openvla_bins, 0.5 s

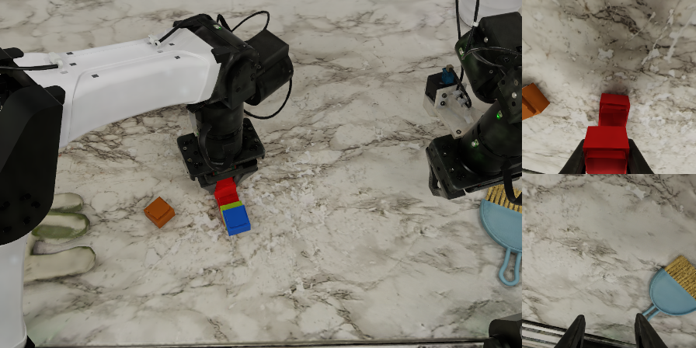R 246 9 662, -5 38 92, 95 -25 16, 48. L -55 10 735, -4 55 83, 92 -30 24, 31. Camera 697, 0 -52 -86

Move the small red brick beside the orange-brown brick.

128 128 128 128 128 128 133 83 138 124 128 106 92 55
